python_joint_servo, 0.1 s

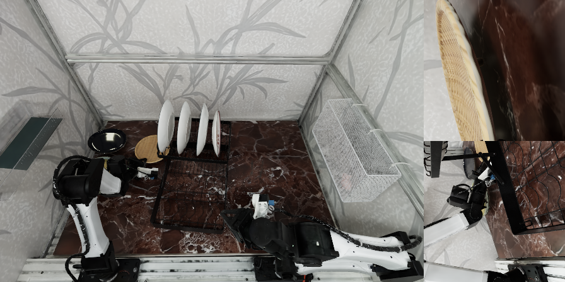R joints 84 34 43 -43 29 108, 104 -95 254, 56 67 -49, -32 -37 -87, 28. L joints 4 120 41 50 21 102, 461 271 19, 84 -31 -45, -42 17 -89, 6. Camera -114 -41 887, 63 -2 -78, -1 -100 1
right.servo_j([1.469, 0.599, 0.751, -0.742, 0.511, 1.892])
right.gripper.move(0.028)
left.servo_j([0.070, 2.097, 0.713, 0.875, 0.369, 1.776])
left.gripper.move(0.006)

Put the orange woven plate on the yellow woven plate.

right.gripper.move(0.029)
left.servo_j([0.071, 2.106, 0.705, 0.891, 0.371, 1.777])
left.gripper.move(0.000)
